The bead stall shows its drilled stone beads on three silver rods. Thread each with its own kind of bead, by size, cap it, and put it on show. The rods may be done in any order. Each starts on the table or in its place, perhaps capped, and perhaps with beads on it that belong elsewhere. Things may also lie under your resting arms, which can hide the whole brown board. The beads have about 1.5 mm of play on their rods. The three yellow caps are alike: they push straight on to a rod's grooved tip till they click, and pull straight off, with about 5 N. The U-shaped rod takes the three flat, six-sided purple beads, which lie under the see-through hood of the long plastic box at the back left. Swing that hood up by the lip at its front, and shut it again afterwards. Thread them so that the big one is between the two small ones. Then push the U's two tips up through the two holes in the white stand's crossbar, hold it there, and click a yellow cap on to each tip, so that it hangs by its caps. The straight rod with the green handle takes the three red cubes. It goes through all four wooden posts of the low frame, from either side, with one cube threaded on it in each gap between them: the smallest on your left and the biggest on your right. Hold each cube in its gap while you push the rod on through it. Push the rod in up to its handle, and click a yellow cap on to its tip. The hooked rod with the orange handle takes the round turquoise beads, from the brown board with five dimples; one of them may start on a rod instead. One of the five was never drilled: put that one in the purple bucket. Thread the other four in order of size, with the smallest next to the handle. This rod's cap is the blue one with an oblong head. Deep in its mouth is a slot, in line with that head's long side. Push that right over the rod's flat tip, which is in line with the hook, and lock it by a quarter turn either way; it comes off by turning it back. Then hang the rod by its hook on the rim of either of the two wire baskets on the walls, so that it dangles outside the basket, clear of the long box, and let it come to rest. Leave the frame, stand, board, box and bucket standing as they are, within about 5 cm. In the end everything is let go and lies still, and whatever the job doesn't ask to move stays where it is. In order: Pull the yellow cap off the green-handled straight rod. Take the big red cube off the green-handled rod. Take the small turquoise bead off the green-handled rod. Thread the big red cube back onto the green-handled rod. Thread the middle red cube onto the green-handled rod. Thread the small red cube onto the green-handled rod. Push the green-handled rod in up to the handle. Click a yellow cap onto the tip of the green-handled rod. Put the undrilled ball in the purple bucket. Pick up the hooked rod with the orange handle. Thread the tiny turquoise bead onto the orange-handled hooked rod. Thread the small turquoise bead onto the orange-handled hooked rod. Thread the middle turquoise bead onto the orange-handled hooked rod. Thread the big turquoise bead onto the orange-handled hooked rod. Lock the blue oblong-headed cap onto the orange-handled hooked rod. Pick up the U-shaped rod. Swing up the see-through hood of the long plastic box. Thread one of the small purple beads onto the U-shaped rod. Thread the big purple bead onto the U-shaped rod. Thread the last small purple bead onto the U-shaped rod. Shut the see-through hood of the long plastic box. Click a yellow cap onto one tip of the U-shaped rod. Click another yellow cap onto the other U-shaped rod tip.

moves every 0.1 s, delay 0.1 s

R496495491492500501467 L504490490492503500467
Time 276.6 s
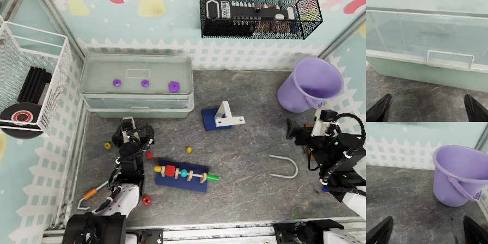C566 R623644319504532595599488500094 L464663319485531594599497517093

R491491482485500502466 L507480481484506501467
R489484475479501503482 L510469473478508501482
R488481471477502503500 L512469470474510502500
R490492466472503503500 L513489462465511503500
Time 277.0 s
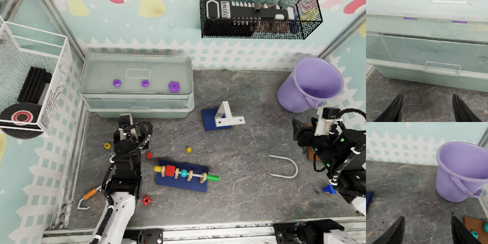C566 R620639316502542591599490503060 L465650315488536593599498514061

R492503461468503503500 L514505455459512503500
R493506458466503503500 L514506451458512503500
R493504458466503502500 L514498449460512503500
R492503458466503502500 L513491448463512503500
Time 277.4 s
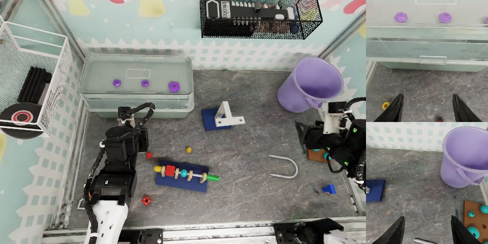C566 R616633308500562578600494505060 L469641308495560580600502504061

R491503456466503502500 L512489448464512502500
R492502456469503502500 L511493449464511502500
R493502458472503502500 L510497452466510502500
R494502462475503502500 L509498455471509502500
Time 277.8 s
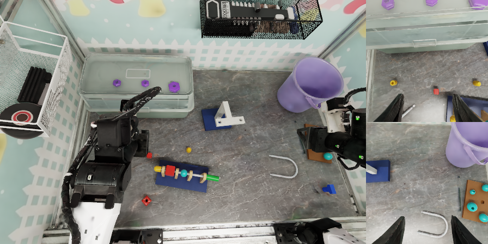C566 R613630300500581559600497505060 L472633299501579561600503494061

R497503471481502501500 L506502464478507501500
R497502475485502501500 L505500468482506501500
R497501478487501501500 L504498473484505501500
R496498481488501501500 L504494478486505501500
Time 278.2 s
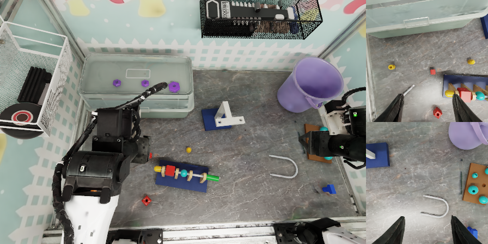C566 R612630293500589545600498504060 L474631291503589545599502488061

R496497484490501501500 L504494480488504500500
R496498485491501501500 L504496481489504500500
R496498485491501501500 L504497481489504500500
R496498487491500501500 L504495483490504500500
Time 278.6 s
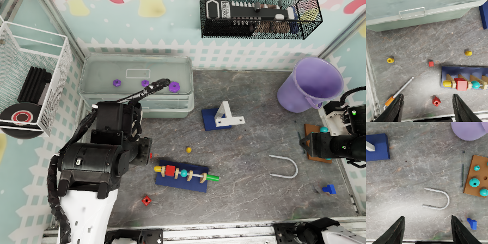C566 R611629290500592538600498504060 L475629288504593538599501486061

R496497487492500501500 L503494484490504500500
R497499489493500501500 L503496486492503500500
R498499490495500501500 L502499487494503500500
R499500492496501501500 L502501489495502500500
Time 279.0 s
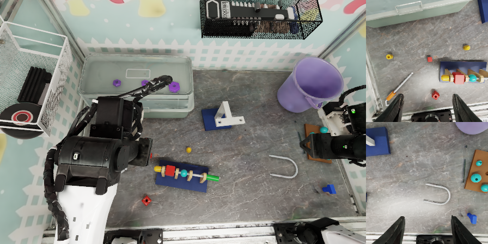C566 R610628288500594533600499504060 L476627286505594533599501484061

R499500494497501501500 L502501490496502500500
R499499495 L502500491496502500500
R499499495 L501500492496502500500
R499499496 L501500494497501500500
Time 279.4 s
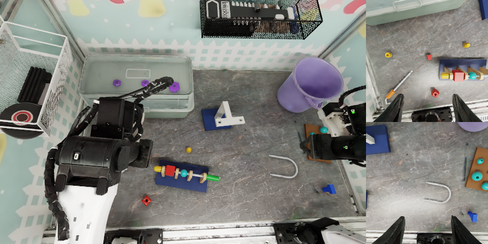C566 R610628287499595532600500504060 L476627285505595531599500483061

R500500497 L501499497
L501500498
hold
hold
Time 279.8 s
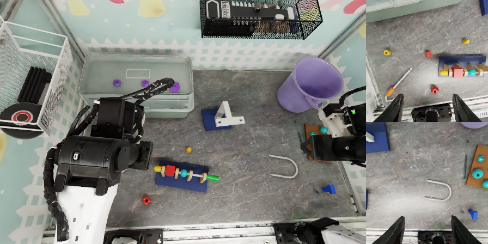C566 R610628286499595530600500503060 L476627283505596529598500482061

hold
hold
R486506498500492503500 L499513500498495495500
R472512495500485507500 L499526499494489490500
R474512496500485507500 L499526499495489490500
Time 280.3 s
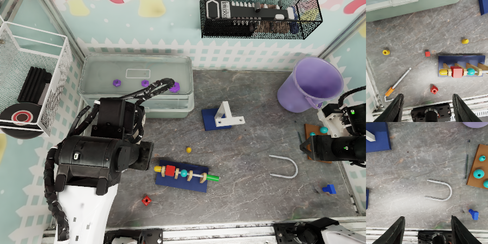C566 R608628286497595530600501505060 L477629283507596527599498483061

R470515494501483509479 L499525499495487488480
R466513495503481510479 L501524500496485487480
R469512495503483509488 L500521499496487488489
R465512495503482510500 L501521497495486487500
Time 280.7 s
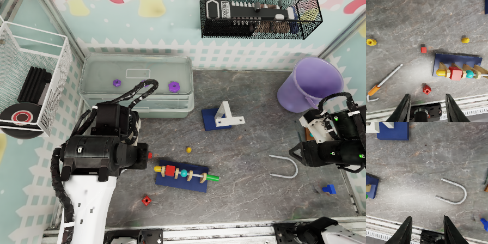C566 R599634284485595526597510521040 L476638282514597520599487495042

R463513496503481512500 L501520498495485486500
R467512496503483510500 L500519497495486488500
R464513495503482511500 L500520496495486487500
R461513496503481512500 L501521496494485486500
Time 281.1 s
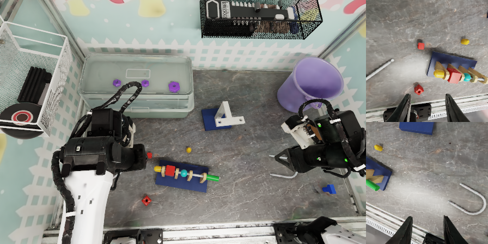C566 R589639282473594522591518536039 L476644280523596516597476509042

R465512495503482511500 L501519496494487488500
R463513495503481512500 L501519496494486487500
R460515496502480513500 L501520496493485486500
R466514496502483511500 L500519496493487487500
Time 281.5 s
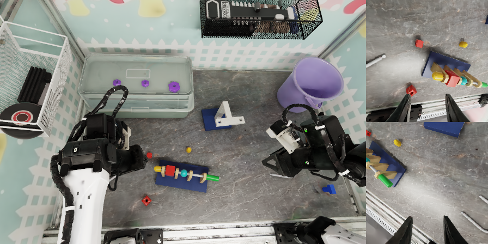C566 R578643279460590517582527551039 L475649279532594515591466523042

R463516496501481512500 L501519495492486486500
R461517495502479513500 L502519495492485485500
R467514495502482511500 L502516495493487487500
R466515494502480512500 L503516494492486486500
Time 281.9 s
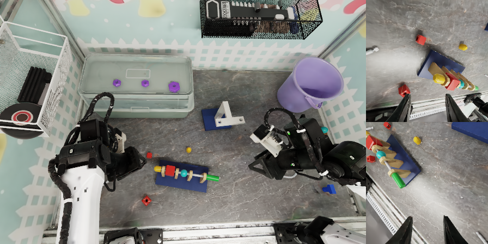C566 R568648278450586508569535563039 L475654278541590513582457537042

R463514494502479514500 L503515495491484484500
R461517492501475516500 L503517493489481482500
R461519490501473517500 L503517493488480481500
R465516490501473518500 L506513493488481480500
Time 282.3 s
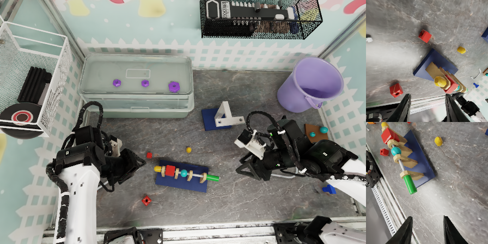C566 R558653276441581496552542574039 L474659276551585513569450552042

R467513489502472519500 L507509494488480480500
R470513489502475517500 L508506495489481480500
R474512488502479514500 L508503495490483482500
R478509489503484512500 L508502496491485484500
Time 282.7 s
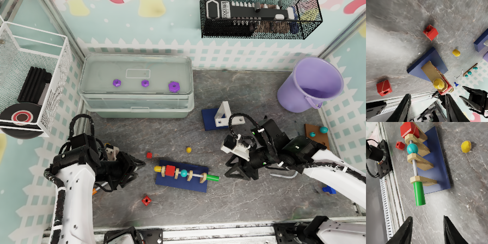C566 R549660274434572481529548583039 L475662275562577515550446568042

R485504492502489510500 L507501496493489488500
R491501495502493508500 L509499496491487486500
R496502495500495505500 L510497496489485484500
R498503495500496504500 L512499497489486485500
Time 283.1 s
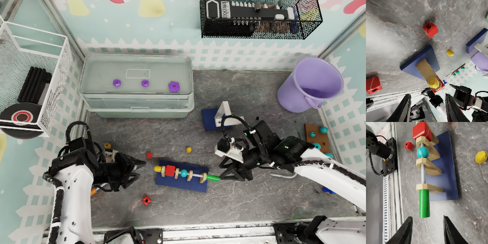C566 R544661272431568476518548586039 L476661275568571519536445575042

R499503494499497503500 L513500497491488487500
R500503495499497503500 L513502498493491489500
R500503495499498502500 L514502498494492491500
R500502497 L514501499495493492500
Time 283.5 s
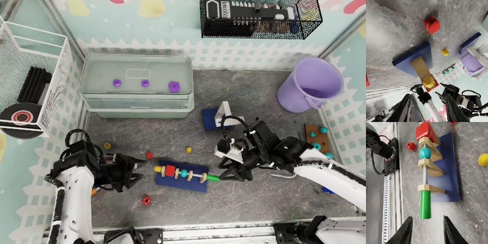C566 R544661272430567475515548586039 L479662276573565522523447582042

R500501498 L513501498496494493500
R500501500 L509499498497496495500
L506498497498497496500
L504498496498497496500
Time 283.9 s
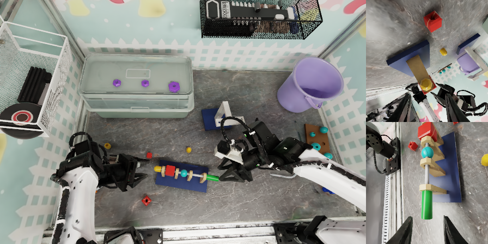C566 R544661271429566474513549586039 L481662276574563522518449584042

L504498496498498497500
L504498496499498497500
L504499496499499497500
L502499496
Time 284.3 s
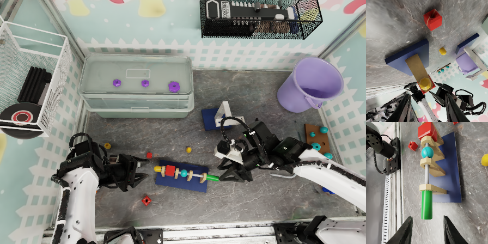C566 R544661271429566474513549586039 L482662276575562523516449585042

L501500498
L501500498
hold
hold
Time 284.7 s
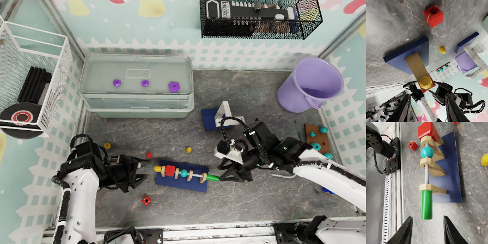C566 R544661271429566474513549586039 L482662276576561523515449585042

hold
R495506498 L507505500499500501500
R490510496499500500500 L512509501
R487513495 L515512504
R487511496 L511510508501499502500
R491505500 L504506510502498502500
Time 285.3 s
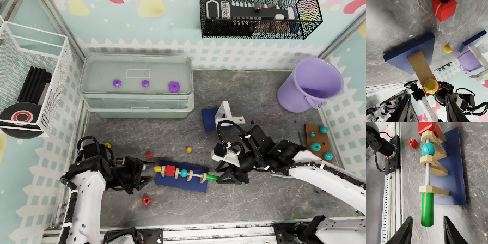C566 R542664269430565472512550586039 L486664274577561521516451586042

R492503502 L503505511502498502500
R492503502500502500500 L503505510502499502500
R492506500 L505506508502500502500
R492507499 L505507508502499502500
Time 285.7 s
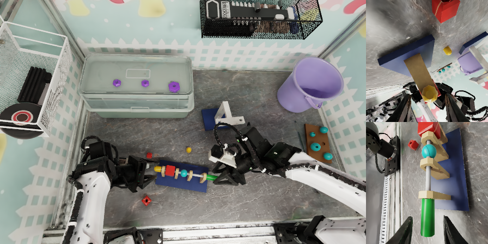C566 R539666269429565472512550586039 L488666275576561521515452586042

R492507500 L505507508502499502500
R492505501 L504506508503499502500
R495504502 L501503509503499502500
R497502503 L499502508503499502500
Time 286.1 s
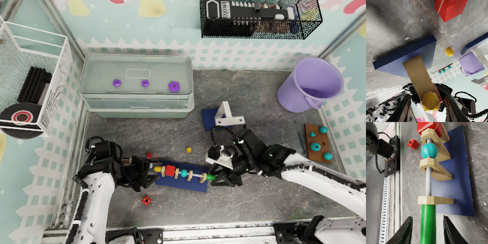C566 R537668267429564471512551585039 L491668276576561520515453587042

R498501503 L498501507503499502500
R499501503 L498501506503500502500
R499501503 L498501505503500502500
R499501502 L499501505503500502500
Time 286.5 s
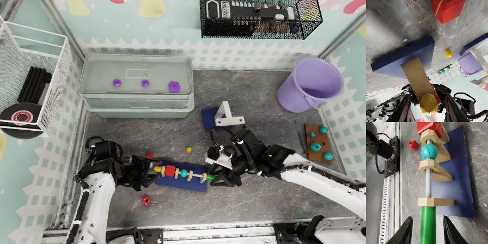C566 R537668268429564471512551585039 L491668276576561521515452587042

R499501502 L499501504
L499501503
L498501501
L499501500
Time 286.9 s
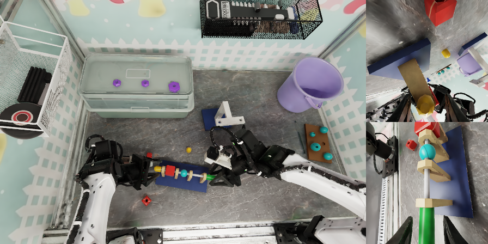C566 R537668268429565472513551585039 L491668278576561523515450585042

hold
hold
hold
hold
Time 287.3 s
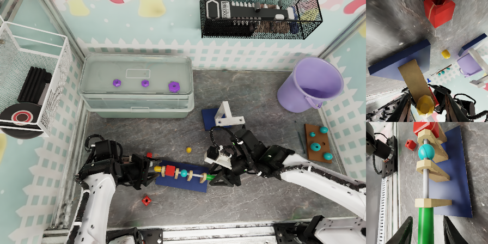C566 R537669268429565473514550585039 L491668278575562523515450585042

R500499500 L499501499
R499498499500500501500 L498501498
R499498499500500501461 L498501498500500500460
R499498499500500501461 L499501498500500500460
R500499499500500501483 L500501499500501500481
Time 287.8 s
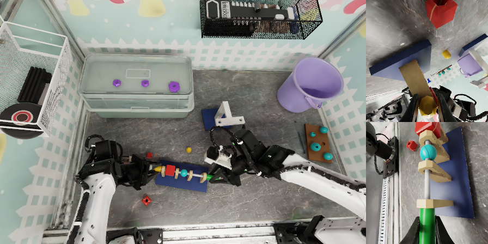C566 R536668268429565472513551585018 L490668277575562523515450585021

R501499500501500501482 L500500499500501500481
R500500500501500501482 L500500499500500500481
R500500500
R500500500
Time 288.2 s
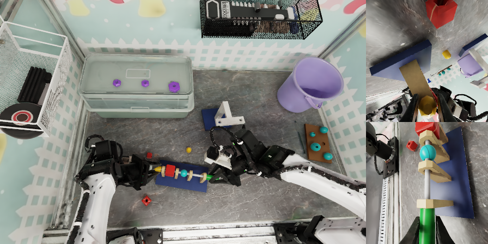C566 R536668268429565472513551585018 L490668277575562523516450585021

R501499500
R501500500
R500499500
R500497500 L500500498
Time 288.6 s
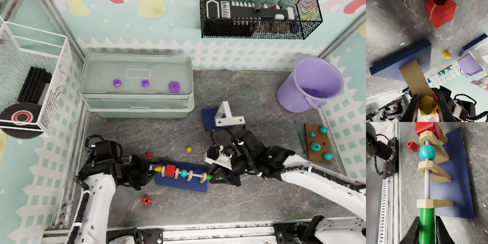C566 R536668268429564473513551585019 L490668277575562523516450585021

R501498500 L499500499
R501498500 L498500499
R502498500 L497501500
R502498501 L497501500
R503498501 L496501500
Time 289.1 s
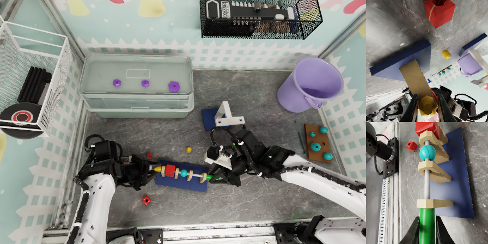C566 R536668268428564473513551585019 L490668277575562523516449585021

R503498500 L496501501499499501490
R503498500 L495502501
R503498499 L494502502
R503498499 L493502502
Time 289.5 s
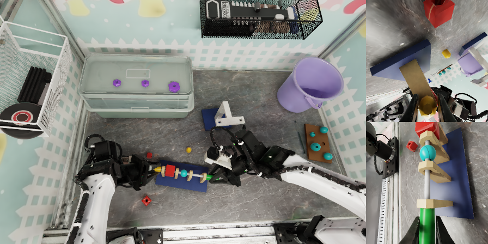C566 R536668268428564473513550585019 L490668277575562523517449584021

R504498499 L493502503
R504498499 L492503503499498502490
R504498499 L491503504499498503490
R504498499 L491503504499498503490
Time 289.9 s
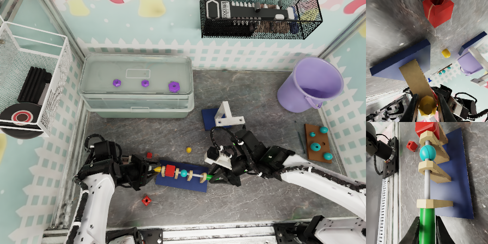C566 R536668268428564473513550586019 L490668277575561523517448584021

R504498499 L492503504499498503490
R504497499 L492503504498498503490
R503497499 L492503504498498503490
R503497499 L492503503498498503490
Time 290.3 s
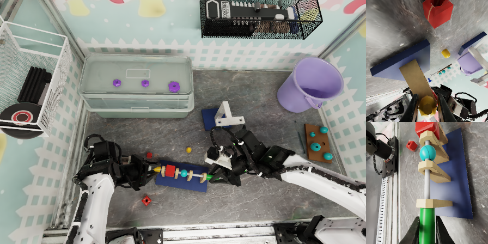C566 R536668268429565473512549586019 L490668277575561523516448584021

R501498499 L495501503
R499498499 L499500502
R498498499 L501497503
R498498499 L502496503
